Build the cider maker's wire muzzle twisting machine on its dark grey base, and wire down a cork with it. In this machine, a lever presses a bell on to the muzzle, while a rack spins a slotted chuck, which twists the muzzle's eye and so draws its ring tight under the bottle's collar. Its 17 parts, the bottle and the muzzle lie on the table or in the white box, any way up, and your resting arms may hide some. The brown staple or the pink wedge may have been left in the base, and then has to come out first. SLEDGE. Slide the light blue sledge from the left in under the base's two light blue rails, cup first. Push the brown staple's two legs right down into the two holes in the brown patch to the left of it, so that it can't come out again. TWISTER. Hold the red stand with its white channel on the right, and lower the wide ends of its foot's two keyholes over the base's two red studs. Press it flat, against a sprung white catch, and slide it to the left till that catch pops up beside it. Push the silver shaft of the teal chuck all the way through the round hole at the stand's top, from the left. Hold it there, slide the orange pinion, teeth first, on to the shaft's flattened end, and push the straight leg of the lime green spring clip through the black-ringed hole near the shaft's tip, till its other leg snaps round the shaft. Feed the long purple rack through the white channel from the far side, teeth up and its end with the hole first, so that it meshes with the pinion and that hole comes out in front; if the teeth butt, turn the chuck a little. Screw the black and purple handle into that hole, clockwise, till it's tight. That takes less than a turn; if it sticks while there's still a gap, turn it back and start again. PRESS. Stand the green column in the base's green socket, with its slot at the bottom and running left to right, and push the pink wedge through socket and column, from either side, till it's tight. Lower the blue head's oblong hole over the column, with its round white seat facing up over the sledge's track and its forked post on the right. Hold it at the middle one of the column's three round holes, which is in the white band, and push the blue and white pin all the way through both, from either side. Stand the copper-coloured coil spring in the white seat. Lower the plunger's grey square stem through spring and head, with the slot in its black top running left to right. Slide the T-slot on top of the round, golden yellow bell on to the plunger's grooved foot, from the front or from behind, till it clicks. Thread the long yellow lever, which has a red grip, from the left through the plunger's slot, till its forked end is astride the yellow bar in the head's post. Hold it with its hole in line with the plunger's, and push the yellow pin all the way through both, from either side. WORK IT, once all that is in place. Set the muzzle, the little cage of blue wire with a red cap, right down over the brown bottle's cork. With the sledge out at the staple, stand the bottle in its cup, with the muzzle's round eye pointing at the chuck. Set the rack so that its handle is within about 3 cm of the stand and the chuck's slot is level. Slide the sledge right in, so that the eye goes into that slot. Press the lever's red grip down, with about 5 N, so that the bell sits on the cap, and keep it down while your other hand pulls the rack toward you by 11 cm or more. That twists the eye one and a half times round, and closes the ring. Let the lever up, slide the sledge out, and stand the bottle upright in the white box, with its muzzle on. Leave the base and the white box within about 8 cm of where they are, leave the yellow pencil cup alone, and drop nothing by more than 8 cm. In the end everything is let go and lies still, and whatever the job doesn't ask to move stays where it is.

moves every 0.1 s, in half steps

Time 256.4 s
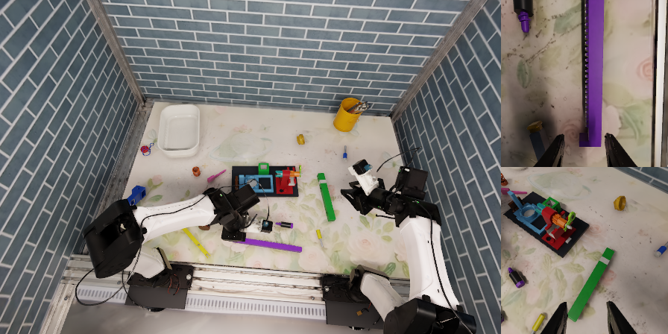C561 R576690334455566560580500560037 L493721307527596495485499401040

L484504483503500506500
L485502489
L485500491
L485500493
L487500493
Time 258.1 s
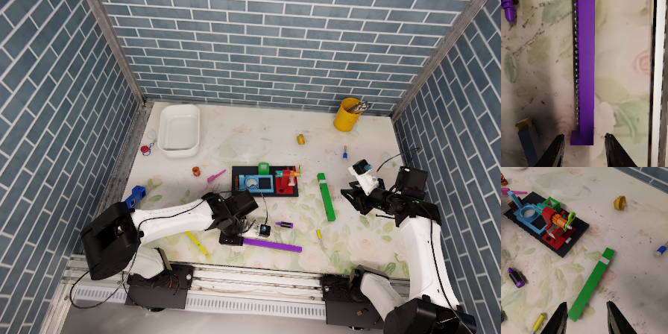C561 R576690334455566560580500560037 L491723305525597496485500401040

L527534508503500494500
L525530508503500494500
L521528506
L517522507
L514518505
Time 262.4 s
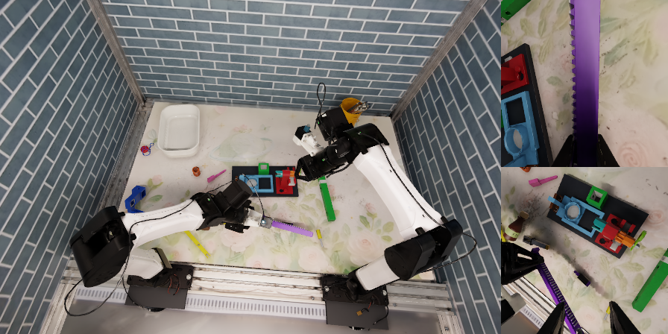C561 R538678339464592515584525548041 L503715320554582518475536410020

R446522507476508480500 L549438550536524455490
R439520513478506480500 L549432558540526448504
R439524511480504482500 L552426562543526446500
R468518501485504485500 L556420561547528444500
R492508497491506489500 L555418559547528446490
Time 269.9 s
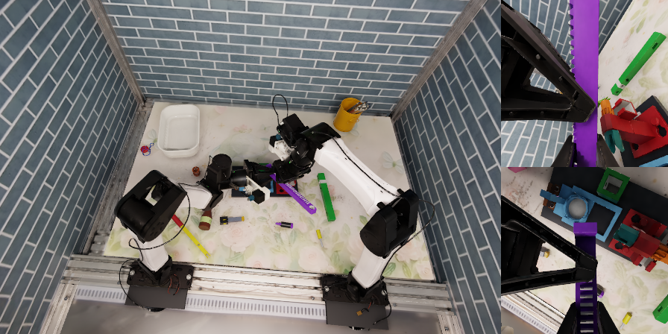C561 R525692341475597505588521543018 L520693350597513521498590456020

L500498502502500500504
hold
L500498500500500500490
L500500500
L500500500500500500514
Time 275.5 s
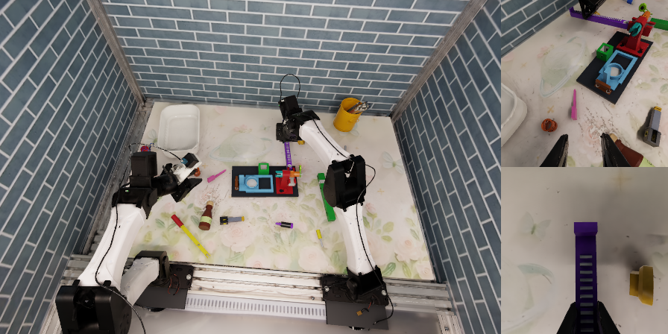C561 R538719406500588547600500500018 L456691344559560553561510421033

R501470516512500499490 L471500494478488500500
R501478516510500499490 L475498494482490500500
R501478516510500499490 L481496494486492501500
R501478516510500499490 L482496496486492501500
R501478516510500499490 L482494500488492501500
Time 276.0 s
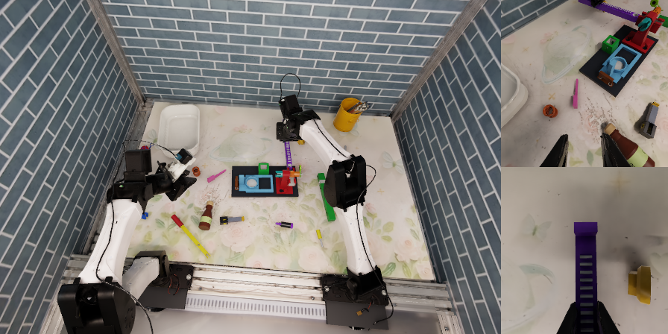C561 R538718406500588547600500500018 L451691344555565552566503425033

R501480516510498499490 L480494502488492501500
R499480514510498499490 L484496499490494501500
R499484510508500499490 L490498497492496501500
R500488504 L496498496
L496496498
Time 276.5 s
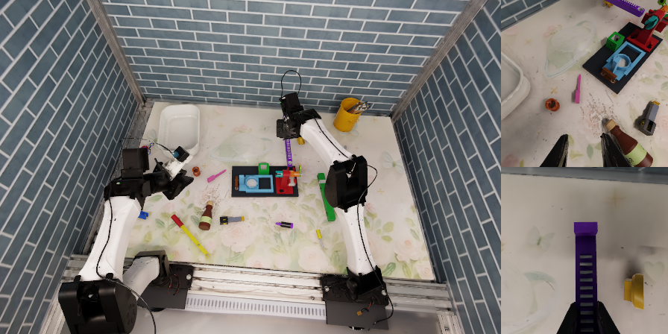C561 R538715408500585552600500500018 L449691344553567551569500428033

R500506496 L498494498
R499512494 L498494500
R499512494 L498496500
R500510496
R500506498
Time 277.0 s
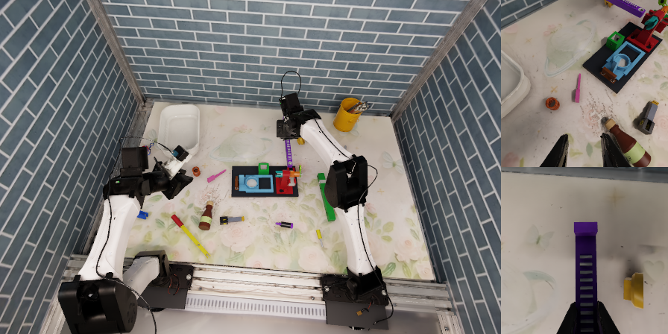C561 R538715408501586552600499500018 L449690344553568551569499428033

R500504500
hold
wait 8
R502504500498498504490
R506506499499498506490
R501506494499498506490
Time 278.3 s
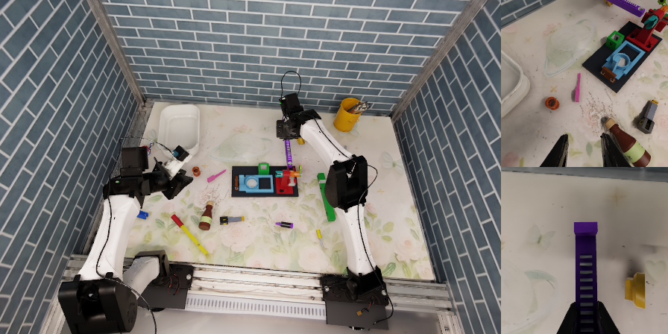C561 R538716408500586551600500501018 L449690344553568550569499428033

R495506488
R495498490
R498482498
R498472504506498505490
R499468506506498505490
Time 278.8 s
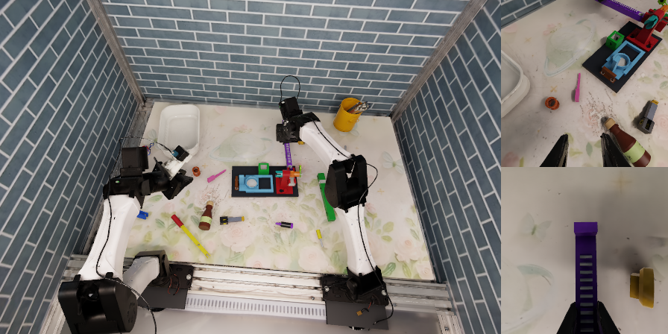C561 R538719406499587549600500501018 L449690344553568550569499428033

R498472504506500503490
R498478502
R500490500
hold
R502508500
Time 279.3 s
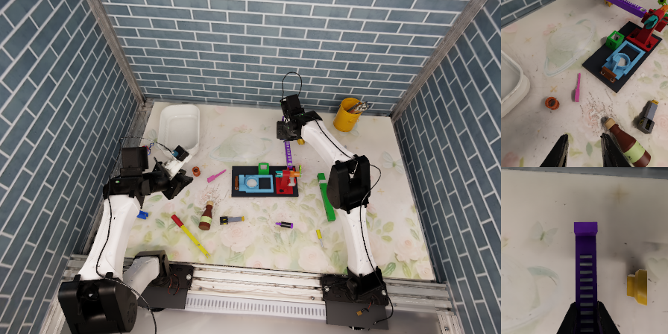C561 R538715406498586552600502501018 L449690344553568550569499428033

R500508498
R500506500
R500506500
R500506500
R500506500
R502506500
R502506500
R500506500
R504504500
R510502501
R506502497
R497502492
R499504490
R501504486
R505502486
R503492486
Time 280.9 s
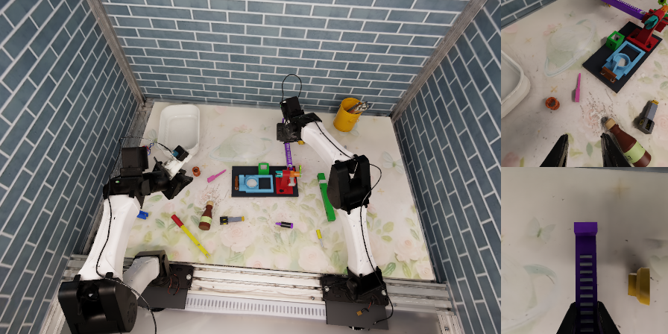C561 R538717406498586551600501501018 L449690344553568551569500428033

R505492486
R505492486
R505492486
R505492486
R505492486
R505492486
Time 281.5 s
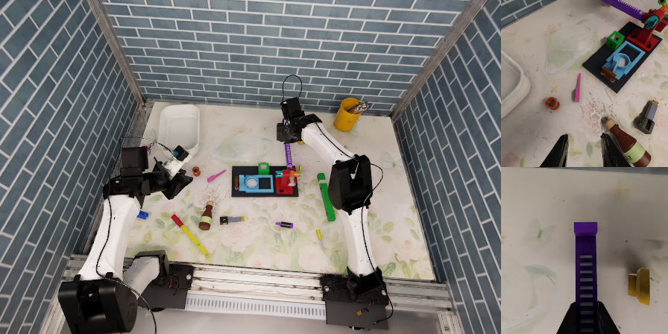C561 R538717406498585553600502501018 L449690344553568551569500428033

R505494486
R505494486
R503498486
R503504488494498501490
hold
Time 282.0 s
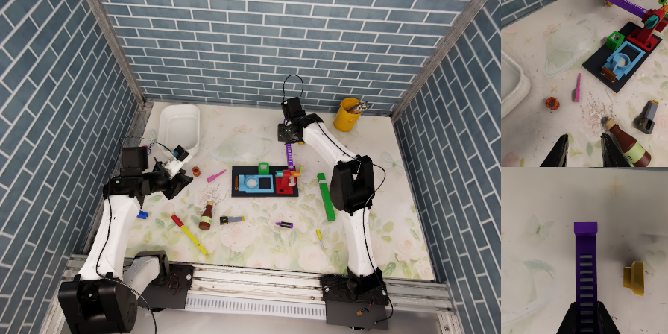C561 R539716404498586551600502500018 L449690344553568551569500428033

hold
hold
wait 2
R498500504
R496500502
R498498502
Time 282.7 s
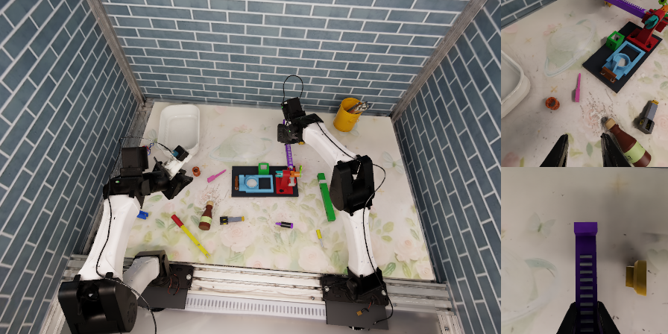C561 R538716403497586551600502501018 L449690344553568551569500428033

hold
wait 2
R500498498502502498490
R501496494504504500490
R505496488
R505498484
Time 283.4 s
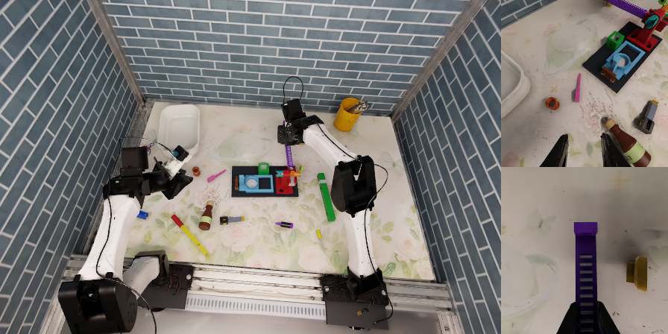C561 R538716401497586551600503502018 L449690344553568551569500428033

R505496490
R505498488
R506502481500504496490
R506506477496504496490
R506510475494504497490
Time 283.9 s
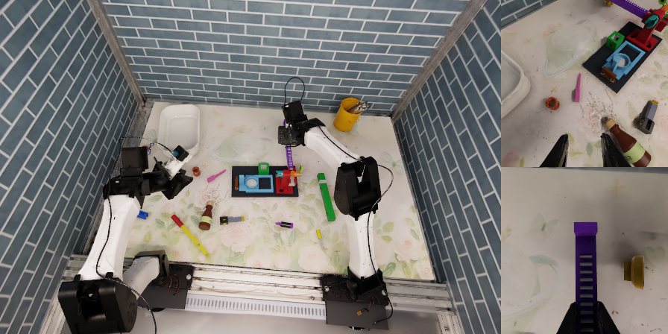C561 R538714401497584555600503502018 L449690344553568551569500428033

R506512475492504497490
R504514478492502497490
R504516478490502497490
R504516478490502497490
R504516478490502497490
R504516478490502497490
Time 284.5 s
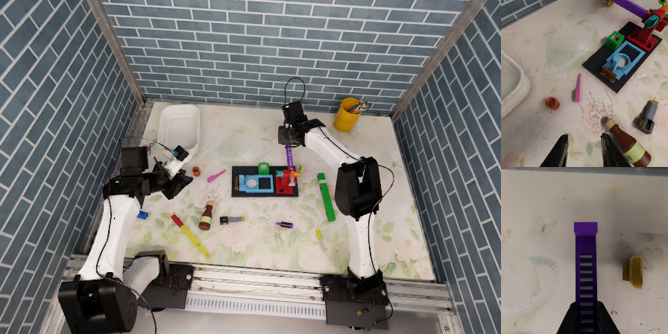C561 R539714401497583556600502501018 L449690344553568551569500428033

R502514480490502499490
R502516480490502499490
R502516480490500499490
R502516482490500499490
R500514482490498499490
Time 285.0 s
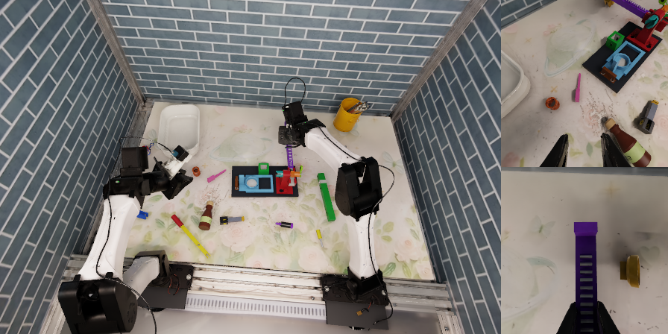C561 R539714401499583556600502499018 L449690344553568551569500428033

R498514482490498499490
R500514482490498499490
R500514482490498499490
R498514482490498499490
R500514482490498499490
R498514482490498499490
R500514482490498499490
R503518484486500497490
R507524485482500498490
R507524489482500498490
R505528494480498498490
R504528500482498498490
R503526506484500499490
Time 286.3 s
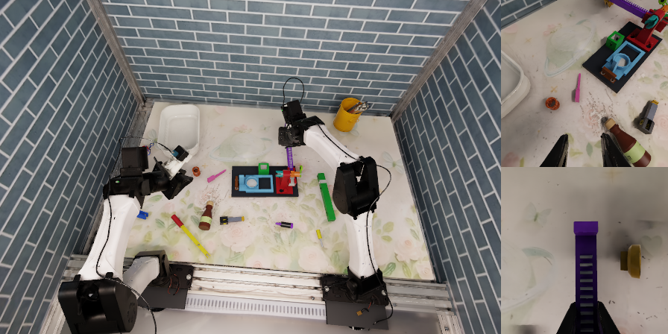C561 R539716398500588547600501499018 L449690344553568551569500428033

R499514514496500500490
R494500527508498501490
R494496527514498503490
R498496524514500503490
R500494522514500503490
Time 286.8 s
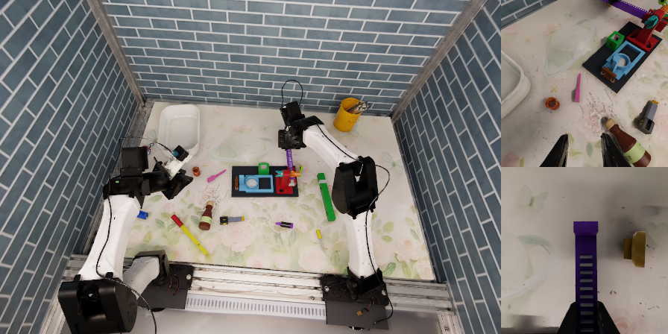C561 R539717395500590544600501499018 L449690344553568551569500428033

R500494522514500501490
R500494526514500501490
R499494530514500501490
R499494532514500501490
R499494534514500501490
R501494534514500501490
R501494534514500501490
R499494532514500501490
R499494532514500501490
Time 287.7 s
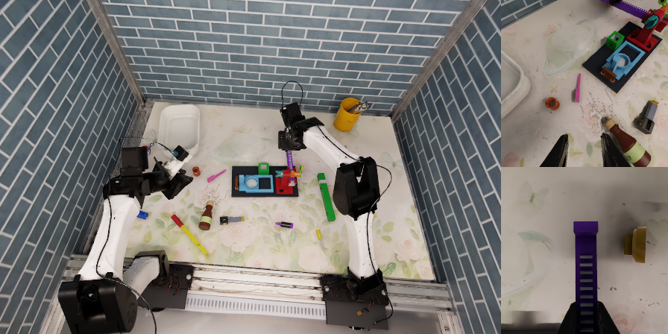C561 R539717394500590544600501500018 L449690344553568551569500428033

R497494532514500501490
R497494530514500501490
R496496528512500501490
R498496526512502501490
R500498522510502501490
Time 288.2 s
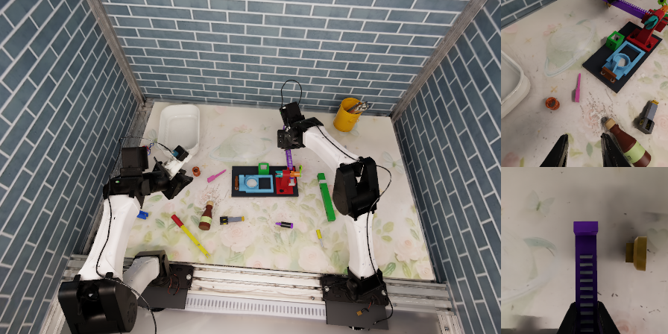C561 R538716397499588548600500502018 L449690344553568551569500428033

R499502514506502501490
R500508502
R500510498
R500510498
R500510498
R500510496
R500510498
R500510498
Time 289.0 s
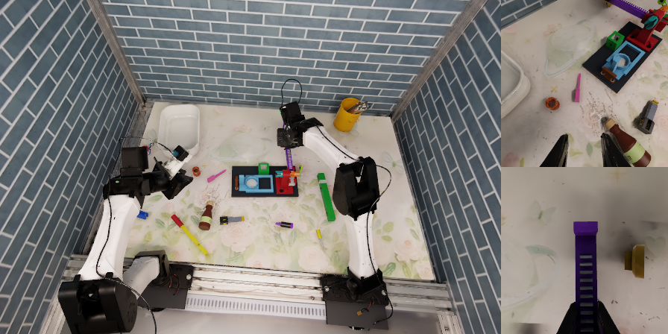C561 R538716398499586550600500501018 L449690344553568551569500428033

R500508496
R500506496
R500504496
R500504496
R498504496
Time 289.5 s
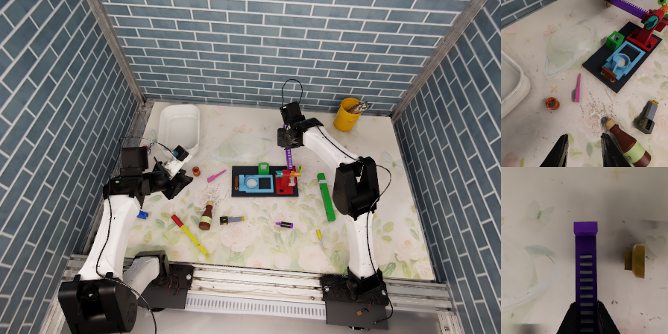C561 R538716398499587550600501501018 L449690344553568551569500428033

R498504496
R498504496
R498504496
R498504496
R498504496
R500504496
R497502492
R497500488
R496498480
R498494472
R501490466
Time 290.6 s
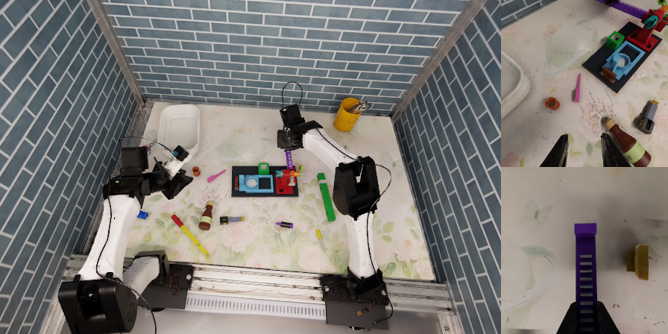C561 R538718398499586552600501500018 L449690344553568551569500428033

R503484462
R502484458494500499490
R502486452492500497490
R501488446488498497490
R501490442486498495490
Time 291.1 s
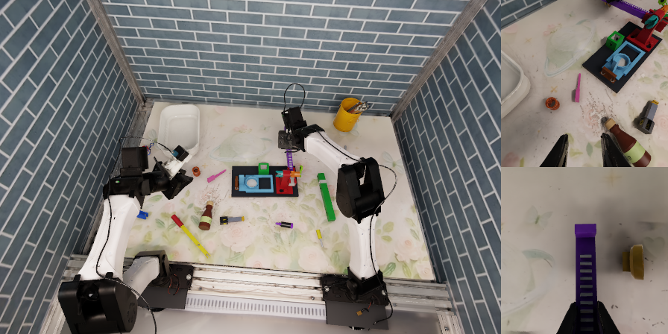C561 R539717398499583556600502499018 L449690344553568551569500428033

R499492444486498495490
R499492444484496495490
R497494446484496495490
R495494446482494496490
R495494448482494496490
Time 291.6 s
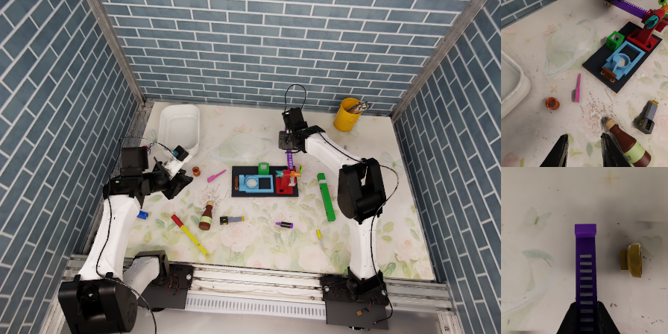C561 R540717397499582557600503498018 L449690344553568551569500428033

R495494448482494496490
R495494448484494495490
R496494450484494495490
R498496454484496495490
R498496458482496498490
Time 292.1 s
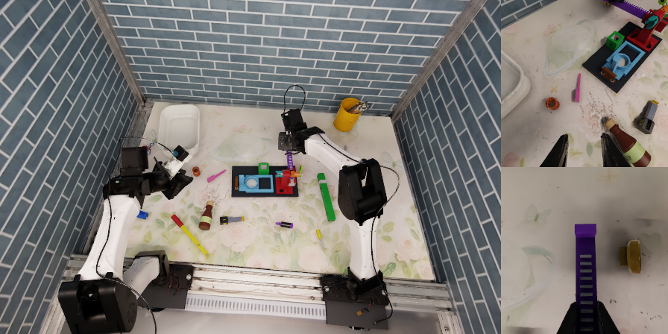C561 R539717396500582557600501498018 L449690344553568551569500428033

R499496460482496498490
R499496462484496497490
R499494464484496497490
R499494466486496499490
R499492466486496499490
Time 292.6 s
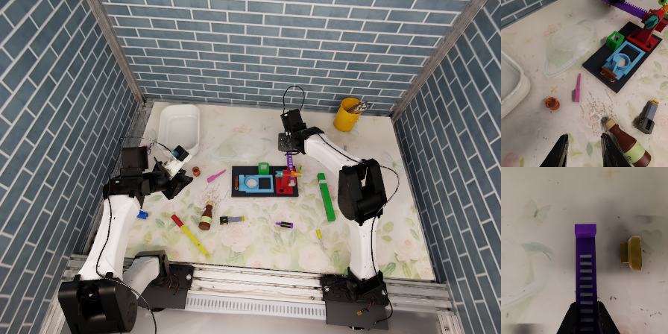C561 R539717395500583555600501498018 L449690344553568551569500428033

R499492468486496499490
R499492468486496499490
R499492468486496499490
R499492470486496499490
R499492470488496499490
R500492472488496499490
R500492472488496499490
R500492472488496499490
R500492472488498499490
R500492472488498499490
R500490472488498499490
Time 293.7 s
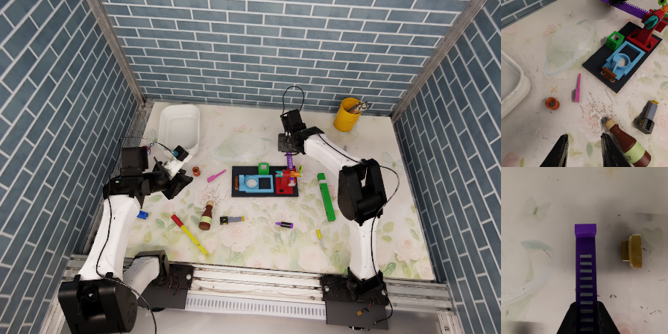C561 R539717394501584555600500498018 L449690344553568551569500428033

R500492472488496499490
R500490472488498499490
R502490472488498499490
R500492472488498499490
R500488480492498501490
R501486486496498500490
R501486488498498500490
R501486492502498500490
R500486496504500500490
R500486500506500499490
R502488504506500499490
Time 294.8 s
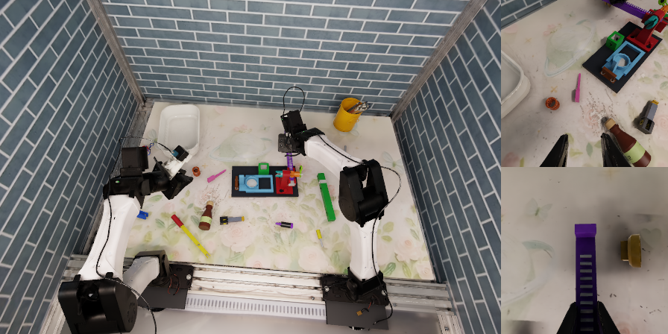C561 R539717394500583556600501499018 L449690344553568551569500428033

R503490508508500499490
R503492512510500499490
R503492512508500497490
R503494512508500497490
R505494514508502497490
